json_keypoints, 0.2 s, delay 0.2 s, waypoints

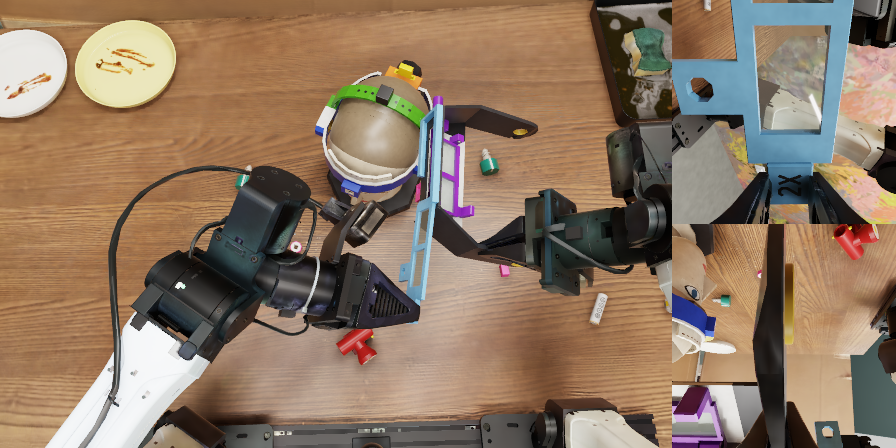R 213 -129 263, 12 72 -68, -99 13 -4, 5. L 141 -22 303, -20 -90 -39, -13 -37 92, 20. Camera 36 34 888, 33 1 -94, -3 -100 -3
{"right": {"points": [198.5, -215.5, 345.0, 225.7, -130.6, 263.7, 200.9, -127.3, 262.8]}, "left": {"points": [164.8, 85.6, 349.6, 138.3, -29.8, 321.4, 143.5, -15.2, 284.8]}}

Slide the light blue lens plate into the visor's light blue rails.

{"right": {"points": [198.1, -215.3, 344.0, 222.7, -130.0, 262.6, 202.9, -127.3, 262.0]}, "left": {"points": [166.2, 85.5, 348.8, 139.1, -28.7, 318.4, 143.4, -16.1, 286.7]}}
